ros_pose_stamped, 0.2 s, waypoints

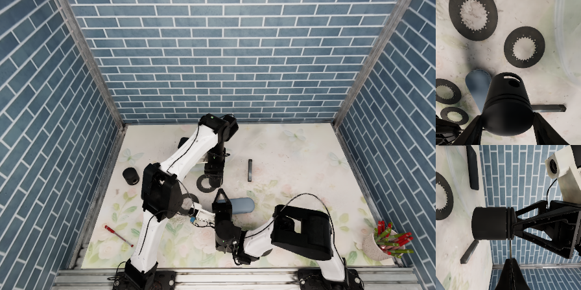R 263 49 145, 100 4 0, 0 2 100, 2. L 341 69 162, -1 1 -100, 99 -11 -1, 56. Camera -130 62 889, 64 0 -77, -1 -100 0
right_pose: {position: {x: 0.2629, y: 0.0487, z: 0.1446}, orientation: {x: 0.484, y: 0.516, z: 0.504, w: 0.495}}
right_gripper: {position: 0.0016}
left_pose: {position: {x: 0.3411, y: 0.0685, z: 0.1615}, orientation: {x: -0.745, y: -0.667, z: 0.001, w: 0.008}}
left_gripper: {position: 0.0562}

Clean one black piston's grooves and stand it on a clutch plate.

right_pose: {position: {x: 0.2633, y: 0.0486, z: 0.1458}, orientation: {x: 0.484, y: 0.515, z: 0.507, w: 0.494}}
right_gripper: {position: 0.0000}
left_pose: {position: {x: 0.3400, y: 0.0696, z: 0.1626}, orientation: {x: -0.747, y: -0.665, z: 0.001, w: 0.008}}
left_gripper: {position: 0.0154}
